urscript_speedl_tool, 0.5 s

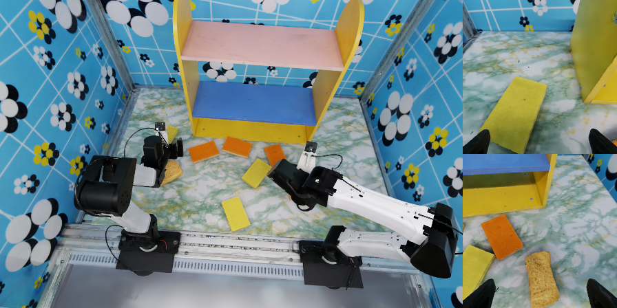R 244 698 383, 30 61 73, 95 -9 -31, 90. L -243 792 566, 2 41 91, 100 1 -3, 94. Camera 871, 1 85 53, 100 -1 0

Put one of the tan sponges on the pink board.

speedl(in_tool([-0.172, 0.042, 0.042, -0.07, 0.05, -0.01]), a=5) # right
rq_move(1) # right
speedl(in_tool([0.000, 0.000, 0.000, 0.00, 0.00, 0.00]), a=5) # left
rq_move(0) # left
